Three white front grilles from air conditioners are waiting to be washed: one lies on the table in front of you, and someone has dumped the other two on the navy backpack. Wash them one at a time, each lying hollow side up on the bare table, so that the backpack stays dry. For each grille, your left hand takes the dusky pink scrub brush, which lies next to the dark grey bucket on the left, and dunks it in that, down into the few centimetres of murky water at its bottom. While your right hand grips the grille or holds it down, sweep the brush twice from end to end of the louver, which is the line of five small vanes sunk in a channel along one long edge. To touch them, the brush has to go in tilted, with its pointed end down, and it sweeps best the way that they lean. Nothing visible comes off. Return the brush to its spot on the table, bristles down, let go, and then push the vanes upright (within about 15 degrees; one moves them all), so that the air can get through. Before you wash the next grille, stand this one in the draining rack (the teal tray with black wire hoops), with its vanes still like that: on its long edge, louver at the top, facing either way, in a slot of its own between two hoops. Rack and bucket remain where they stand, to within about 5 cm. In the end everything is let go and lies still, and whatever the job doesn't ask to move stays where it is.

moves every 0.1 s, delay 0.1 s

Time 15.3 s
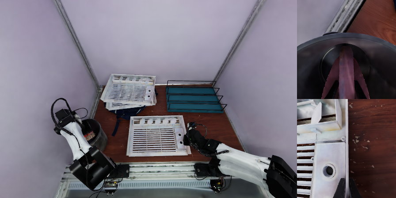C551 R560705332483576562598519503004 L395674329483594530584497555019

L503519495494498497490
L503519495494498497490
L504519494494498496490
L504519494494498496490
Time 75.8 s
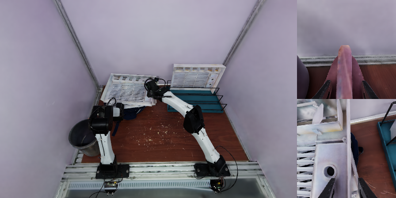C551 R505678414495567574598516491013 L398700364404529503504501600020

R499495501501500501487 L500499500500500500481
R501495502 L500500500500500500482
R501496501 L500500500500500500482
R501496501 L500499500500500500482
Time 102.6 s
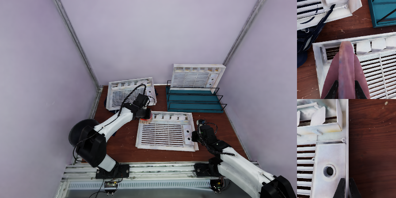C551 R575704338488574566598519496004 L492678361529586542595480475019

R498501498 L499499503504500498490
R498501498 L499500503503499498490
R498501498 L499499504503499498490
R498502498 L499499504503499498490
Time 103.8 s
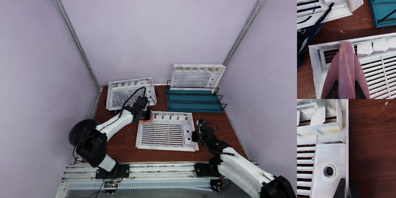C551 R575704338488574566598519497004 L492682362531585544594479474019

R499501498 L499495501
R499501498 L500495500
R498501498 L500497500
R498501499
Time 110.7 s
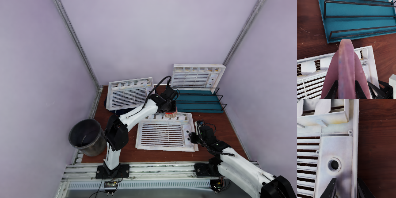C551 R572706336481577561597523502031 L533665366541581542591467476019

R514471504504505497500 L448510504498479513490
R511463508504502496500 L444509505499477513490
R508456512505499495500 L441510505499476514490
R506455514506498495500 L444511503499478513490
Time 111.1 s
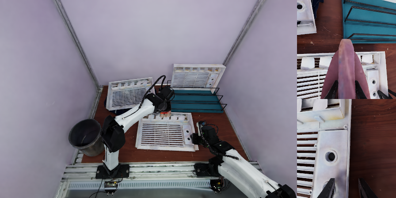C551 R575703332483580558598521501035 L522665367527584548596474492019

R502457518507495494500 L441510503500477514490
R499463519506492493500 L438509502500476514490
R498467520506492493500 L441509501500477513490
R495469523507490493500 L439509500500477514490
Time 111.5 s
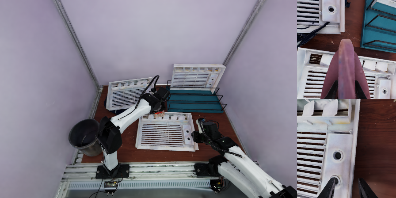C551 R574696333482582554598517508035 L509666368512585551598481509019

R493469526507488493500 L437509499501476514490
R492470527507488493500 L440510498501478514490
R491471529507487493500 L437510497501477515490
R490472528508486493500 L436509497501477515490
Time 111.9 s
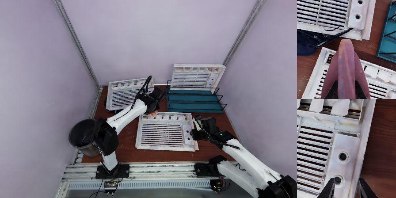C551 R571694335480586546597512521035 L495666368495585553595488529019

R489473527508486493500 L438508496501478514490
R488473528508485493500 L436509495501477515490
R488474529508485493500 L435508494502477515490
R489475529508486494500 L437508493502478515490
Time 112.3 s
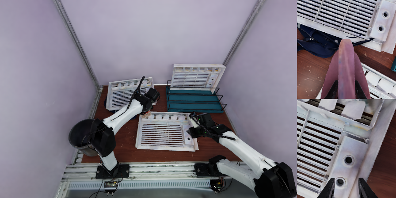C551 R567693338478590538593507536035 L481668369480583552589493546019

R488476529507486494500 L436509492502478516490
R488477528507485493500 L436508492502478516490
R488478528507485494500 L438508492502479516490
R488479528507485494500 L436507491502478516490
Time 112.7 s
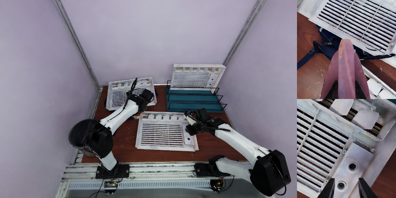C551 R563692341477592532587504550035 L467670368465580549579497561019

R488480527506485494500 L436507491502478516490
R488480527506485494500 L438506490502479516490
R487481527506485494500 L438507490502479517490
R488482527506484493500 L438507490503479517490
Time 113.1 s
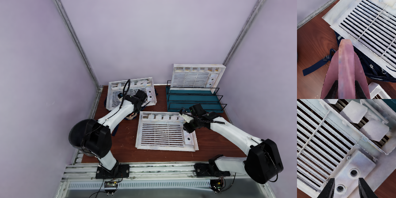C551 R559691344478594525578502563035 L453673368451576542566501575019

R488483527506485494500 L441506490503480516490
R488484527506485494500 L441506490503480516490
R488484526505484494500 L441506490504480517490
R488485526505484494500 L443507490503481517490
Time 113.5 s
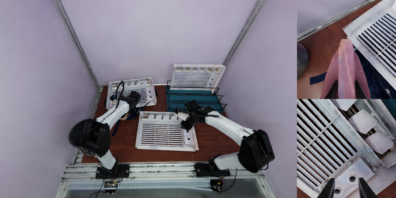C551 R555691346479596519569500573035 L440675367440571536553502585019

R488485526505484494500 L443510490502481517490
R489487525504484494500 L444512491502481517490
R489487524504484494500 L446515490501481517490
R489488524504484494500 L447521489499481517490
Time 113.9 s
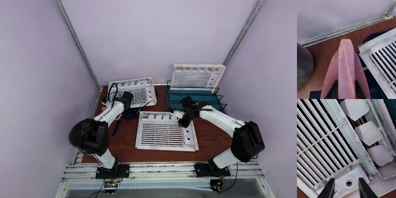C551 R551691350482598512556500583035 L426677367430565530537498593019

R489489523504484494500 L448525489499482517490
R490489524504484494500 L448526488499482517490
R490490524504484493500 L450527486498483516490
R491491524504484493500 L452528486498483516490
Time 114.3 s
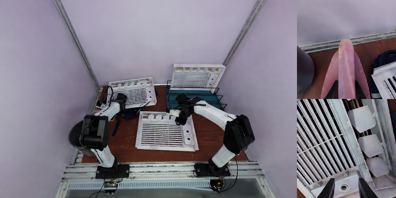C551 R547691353484599506542501591035 L412684367421558519521496598019

R492492523504485493500 L456528485498485515490
R497492520505489494500 L467521485496488514490
R497493520505489494500 L476521485495492512490
R497493520505488494500 L483521487495494511490
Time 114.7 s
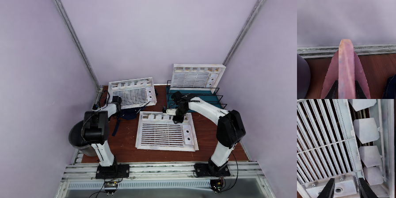C551 R543691355487599501529503596035 L402691367416553511509493599019

R495494523505488494500 L485524485493495510490
R496494522505489494500 L486525483492495509490
R499494519505491494500 L487520482491495509490
R499494519506492494500 L488515482491495509490
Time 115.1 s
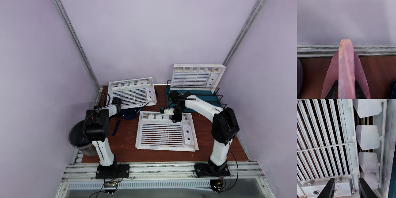C551 R541692357491600498518504598035 L401697367415552511507491599019

R499495519505491495500 L489513482491496509490
R498496520505491495500 L490513481491496509490
R498497521505491495500 L490513480490496509490
R497497520505491494500 L490514479490496509490
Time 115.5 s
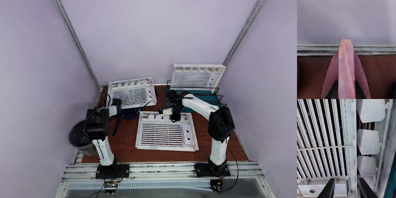C551 R539693359493600496512505599035 L400698368415551512507489599019

R498496519505492495500 L490513479489496509490
R500495517506494496500 L490511479489496508490
R503494515506496496500 L490509479489496508490
R504493515507498497500 L490509479490496508490
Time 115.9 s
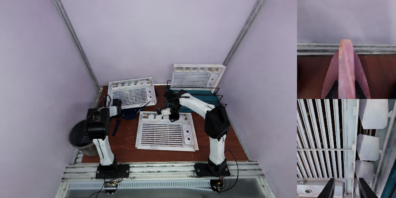C551 R538694360496600494505506600035 L400700368415551512507490599019

R503493515507498497500 L490509479490496508490
R503493516507498497500 L490509479489496508490
R503493516507499497500 L491507481490497507490
R502494514506499498500 L494505485492498505490
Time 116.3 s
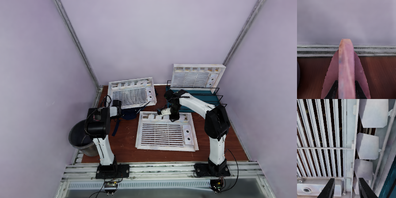C551 R538694360497600496504505600035 L399701366413548509506493600019

R501496510504500499500 L497503490495499503490
R501499505 L499502494497499501490
R500500504 L500502497
R500500503 L500502498
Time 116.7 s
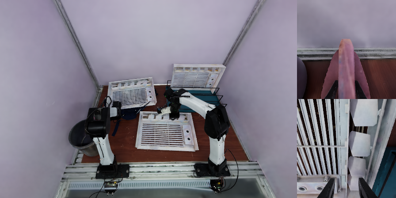C551 R539692363499600499503501600035 L398701363411545505504497600019

R499500502 L501502499
L501502500
L501502500
L501502501
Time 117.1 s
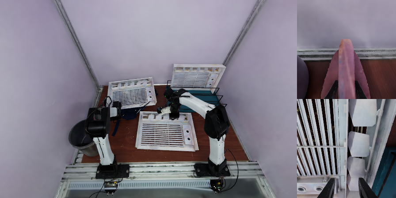C551 R538692363499600500503500600035 L398701363411545505504498600019

L501502501
L501502501
L501502501
L501502501
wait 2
L501501501500501499524
L501501501500501499524
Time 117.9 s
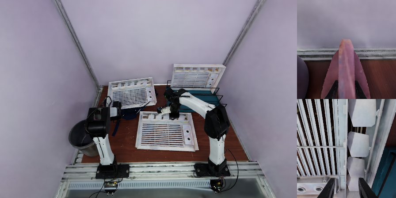C551 R538692363499600500503500600035 L398701363411545504504498600020

L501501501500501499520
L500498501
L500498501
L500498502
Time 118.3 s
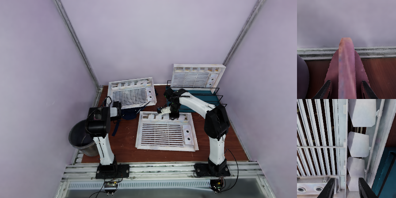C551 R538692363498600500503500600035 L398702363411545504504500600041

R501512501500501499500 L505488501502500501500
R503524503499502499500 L509479501
R503533502 L515468500502499506500
R504537499498501498500 L517459501503499509500
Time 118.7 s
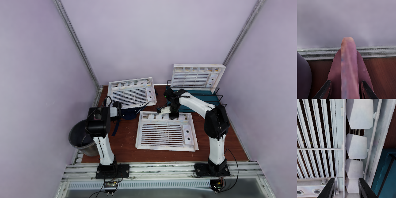C551 R538694364498600501503499600035 L398702362411546502504502600041

R504531499 L516458503504500511500
R503522500 L512459499503499513500
R502516501 L508461497502498513500
R503515499 L507463499503499513500
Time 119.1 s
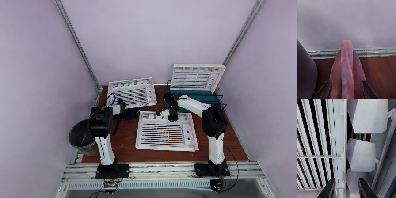C551 R538702364498600500503500600035 L403695362409541502504502600041

R504515498 L506468500502500512500
R505514496498501498500 L505474499501500511500
R505514496498501498500 L505476500500500510500
R506512495498501498500 L504480502500501509500
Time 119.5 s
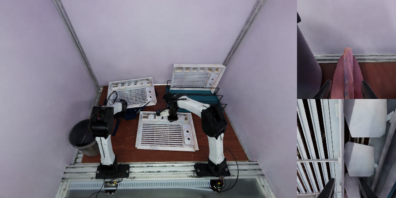C551 R537704365497600502503499600035 L405689362406535501502501600041

R507514495497501498500 L503485501500501507500
R508516495497501497500 L502488501499502506500
R508516495497501497500 L502489503500502506500
R508514495498501498500 L502490504500502506500
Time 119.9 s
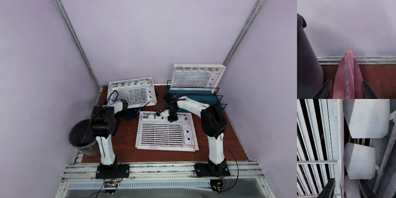C551 R537705365498600501503499600035 L406687361406533501501501600041

R507511495498501498500 L502490504500502506500
R506509496 L502492504500502504500
R505507496 L501494503500501503500
R505507496 L500497501
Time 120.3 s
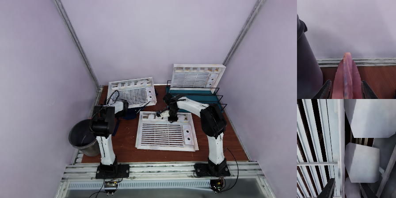C551 R538706365498600501504499600035 L406685362404529502503501600041

R505507496
R504505497
R504504498
R503503498
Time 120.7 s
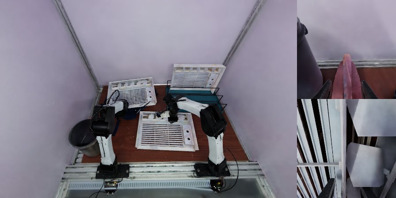C551 R538708364498600500504500600035 L406684362404528502503501600041

R503502498
R502501499
hold
hold
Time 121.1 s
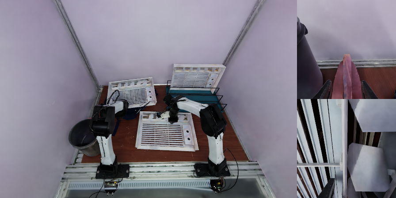C551 R539708364499600500504501600035 L406684362404528502503501600041

hold
R498498500
R494496500
R491492500
R488487501
R485483502
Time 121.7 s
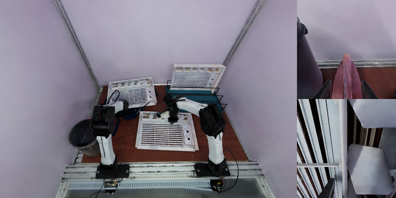C551 R539708364500600498506502600035 L406684362404528502503501600041

R482481502
R482483501
R484486500
R485488500
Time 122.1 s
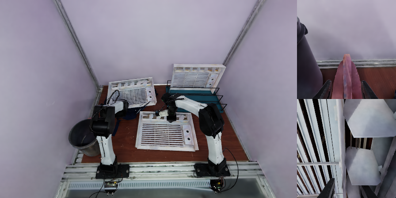C551 R536704364501600498506501600035 L406684362404528502503501600041

R485489500
R487491501
R489493501502498502500
R490494501502498502500
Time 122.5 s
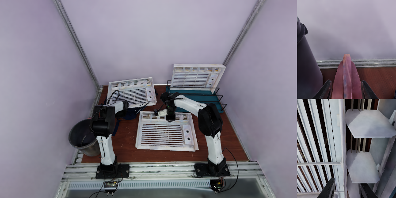C551 R535703364501600498506502600035 L406684362404528502503501600041

R490494501502498502500
R490494501502498502500
R490495502501498503500
R492496502
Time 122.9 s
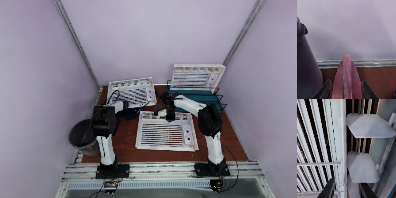C551 R533702364501600499505501600035 L406684362404528502503501600041

R496498501
hold
hold
hold
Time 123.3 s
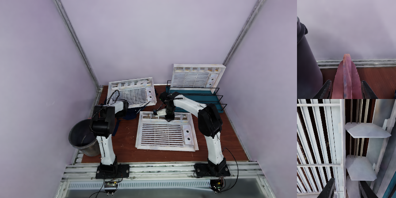C551 R532701365500600499505501600035 L406684362404528502503501600041

hold
hold
hold
hold
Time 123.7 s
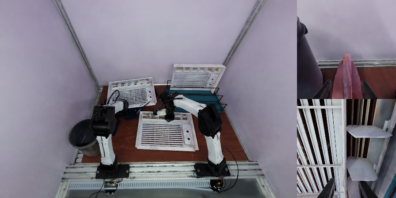C551 R532701364499600499505501600035 L406685362404528502503501600041

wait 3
R509500499
R516499498
R515498497
R515496500
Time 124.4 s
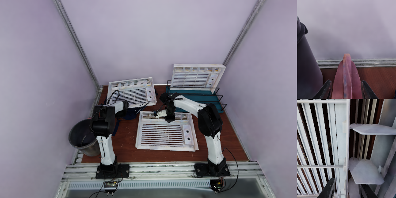C551 R534704363500600497504503600035 L406685362404528502503501600041

R511494502504500501500
R508494502504500502500
R504495502505500501495
R501496503507500501495
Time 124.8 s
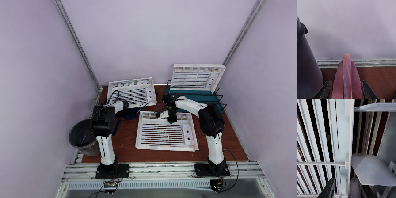C551 R537706363500600496504504600034 L406685362404528502503501600041

R499496502507500501500
R499496503508500501500
R498496505509501500500
R497495504509501500500
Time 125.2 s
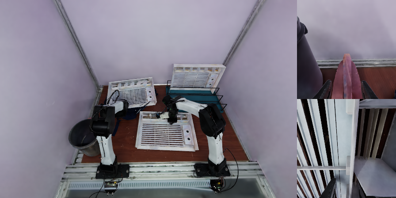C551 R537709362499600499504502600031 L406685362404528502503501600041

R498492504507501499500
R499490504506501499500
R500490504505502499500
R501490503504502499500
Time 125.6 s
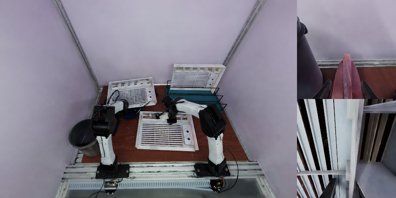C551 R537710363499600502503498600031 L406685362404528502503501600041

R501490502504502499500
R501491501503501499500
R501493501
R501497500
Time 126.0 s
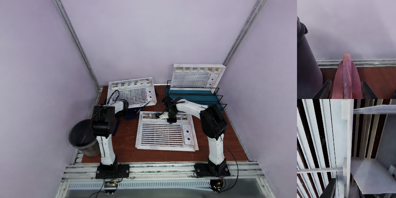C551 R536708363499600505504495600031 L406685362404528502503501600041

hold
hold
hold
hold
hold
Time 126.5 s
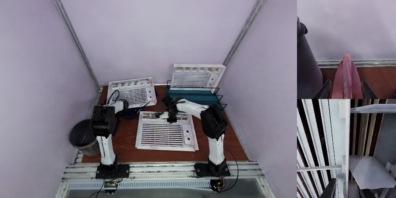C551 R537707364500600506505494600031 L406685362404528502503501600041

hold
hold
hold
R500501500500500501469
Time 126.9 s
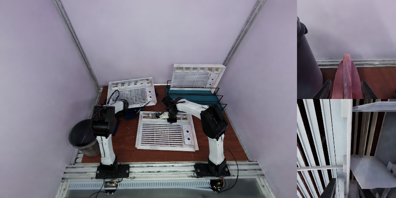C551 R537707363500600505505495600031 L406685362404528502503501600041

R499501500500500501469
R499501500500500501489
hold
hold
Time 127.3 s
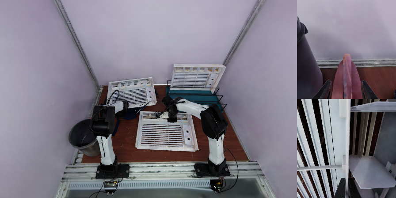C551 R537707363500600506505494600003 L406685362404528502503501600041

hold
R499486499
R499471499498500501498
R504454498501500501498
R509439497505500501498
R519427498514499502498
R529418499522499501498
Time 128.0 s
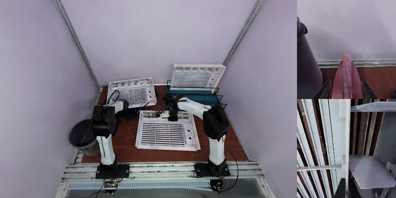C551 R538700362501600506504494600003 L406685362404528502503501600041

R537419503527498501498
R543427507528499499498
R545437515528500498498
R543442520529500498498
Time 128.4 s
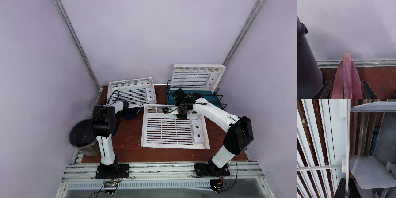C551 R551675360499595531503469595003 L406685362404528502503501600041

R540443524532499498498
R538440527534499499498
R536438529536499500498
R535435531538499500498
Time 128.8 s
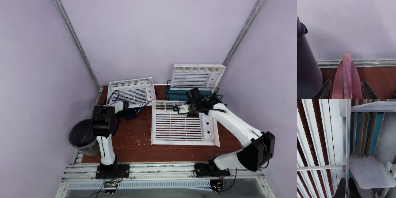C551 R563666362501588548502452588003 L406685362404528502503501600041

R534434532539500500498
R533432533541500500498
R532429534542500500498
R520437531535500500498
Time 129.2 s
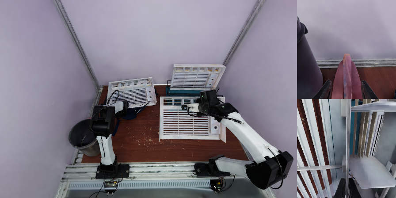C551 R577656365502572569501431572003 L406685362404528502503501600041

R519431531537499501498
R520427531540499501498
R516432526536499502498
R521424526539500501498
